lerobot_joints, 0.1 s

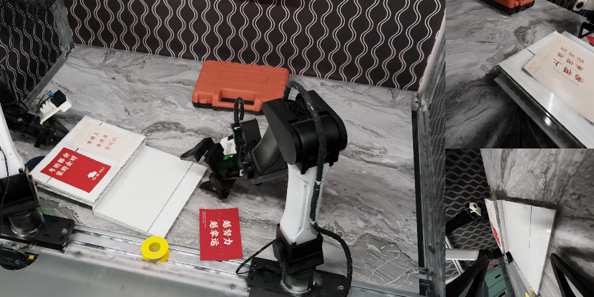R joints 35 93 25 29 -38 64, 220 -26 61, 15 85 -50, -10 -49 -87, 93. L joints 35 116 56 -46 54 96, 292 344 24, 33 -76 -57, -84 -51 20, 0. Camera -569 -286 938, 70 17 -70, 23 -97 0
{"right_j1.pos": 35.0, "right_j2.pos": 92.7, "right_j3.pos": 24.7, "right_j4.pos": 28.7, "right_j5.pos": -37.6, "right_j6.pos": 63.8, "right_grip.pos": 99, "left_j1.pos": 35.0, "left_j2.pos": 116.3, "left_j3.pos": 56.1, "left_j4.pos": -45.9, "left_j5.pos": 53.7, "left_j6.pos": 95.9, "left_grip.pos": 0}

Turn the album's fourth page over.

{"right_j1.pos": 34.9, "right_j2.pos": 94.5, "right_j3.pos": 24.2, "right_j4.pos": 30.1, "right_j5.pos": -37.9, "right_j6.pos": 63.5, "right_grip.pos": 100, "left_j1.pos": 35.0, "left_j2.pos": 116.3, "left_j3.pos": 56.1, "left_j4.pos": -45.9, "left_j5.pos": 53.7, "left_j6.pos": 95.9, "left_grip.pos": 0}
